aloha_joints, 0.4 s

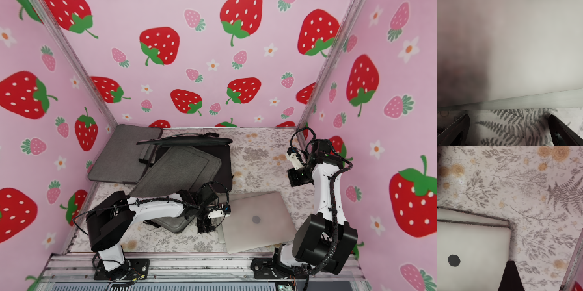R joints -22 84 76 -68 -16 -35, 296 -379 170, 32 17 -93, 26 -96 -8, 0. L joints -58 107 64 -28 11 27, 183 -44 15, 1 -38 -93, -100 -5 1, 87. Camera -92 -88 879, 63 1 -78, 0 -100 -2
[-1.008, 1.869, 1.110, -0.483, 0.191, 0.476, 0.94, -0.381, 1.467, 1.321, -1.187, -0.271, -0.605, 0.00]

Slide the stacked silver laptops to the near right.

[-1.041, 1.967, 1.217, -0.419, 0.240, 0.501, 0.95, -0.381, 1.467, 1.321, -1.187, -0.271, -0.605, 0.00]
